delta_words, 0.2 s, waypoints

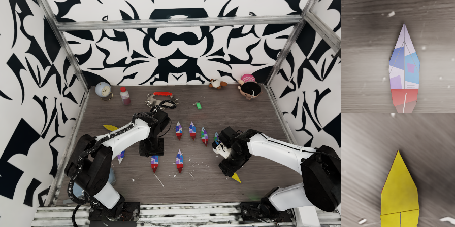R 261 839 320, 1 100 -2, 76 0 65, 72. L -86 799 370, 0 100 -1, 100 0 2, 48. Camera 882, -1 80 60, 100 1 0

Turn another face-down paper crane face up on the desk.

R left 4 down 14 away 6 tipaway 1 cw 1 open 1 L left 1 away 1 ccw 1 open 1
